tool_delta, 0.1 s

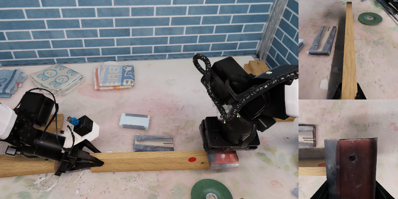R 176 460 369, -2 94 35, 100 0 6, 62. L -109 517 362, 88 48 4, 5 0 -100, 18. Camera 561, 2 66 75, 100 -3 0

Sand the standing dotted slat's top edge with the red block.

R498501502499500501460 L500500500500500500482
